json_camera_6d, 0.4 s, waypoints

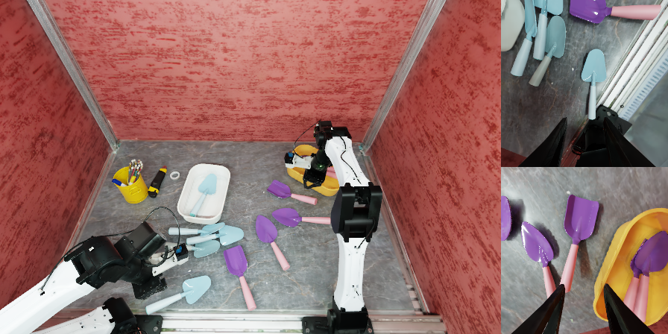R 212 48 967, -17 56 81, 32 -74 58, 49. L -243 300 716, 19 52 83, 47 70 -54, 48. Camera 892, 1 -63 -78
{"right": {"position": [0.212, 0.048, 0.967], "rotation": [-0.931, -0.362, 0.054, 0.323, -0.744, 0.585], "gripper": 0.049}, "left": {"position": [-0.243, 0.300, 0.716], "rotation": [0.861, -0.496, 0.110, 0.470, 0.695, -0.544], "gripper": 0.048}}

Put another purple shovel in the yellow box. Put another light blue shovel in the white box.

{"right": {"position": [0.208, 0.055, 0.962], "rotation": [-0.931, -0.360, 0.054, 0.316, -0.725, 0.612], "gripper": 0.048}, "left": {"position": [-0.255, 0.339, 0.715], "rotation": [0.886, -0.442, 0.140, 0.439, 0.703, -0.560], "gripper": 0.048}}
